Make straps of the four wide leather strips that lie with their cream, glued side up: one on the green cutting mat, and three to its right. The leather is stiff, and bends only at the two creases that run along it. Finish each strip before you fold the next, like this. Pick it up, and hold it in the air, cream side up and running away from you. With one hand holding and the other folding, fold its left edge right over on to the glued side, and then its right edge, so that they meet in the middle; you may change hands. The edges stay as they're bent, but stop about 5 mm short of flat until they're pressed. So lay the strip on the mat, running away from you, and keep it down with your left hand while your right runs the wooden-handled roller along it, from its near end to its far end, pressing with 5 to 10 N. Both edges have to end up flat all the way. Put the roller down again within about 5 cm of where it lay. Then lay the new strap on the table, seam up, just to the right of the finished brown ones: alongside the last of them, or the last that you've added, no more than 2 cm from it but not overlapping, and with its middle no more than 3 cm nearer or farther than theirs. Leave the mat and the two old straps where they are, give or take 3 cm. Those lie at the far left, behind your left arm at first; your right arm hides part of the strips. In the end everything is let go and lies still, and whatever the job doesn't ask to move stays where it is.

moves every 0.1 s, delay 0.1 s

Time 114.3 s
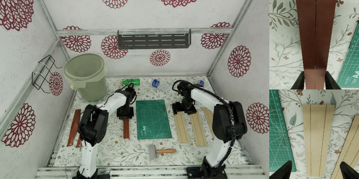C550 R575701368500600501600500503088 L482707362500600497600500505035

L463493495504504499500
L470492499504503499500
L471491501505503499500
L469493500505504499500
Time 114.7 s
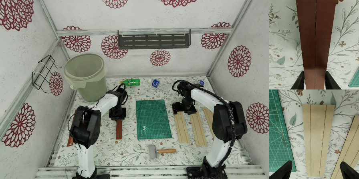C550 R575701368500600501600500503088 L471707361501600498600499505035

L462495496504504500500
L469493498504503500500
L469493499504504500500
L467494499504504500500
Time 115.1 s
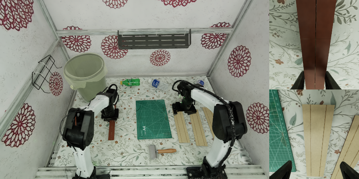C550 R575701368500600501600500503088 L460707359501600498600499504035

L461496496504504500500
L468495498504503500500
L473494499504504500500
L477494500504505501500
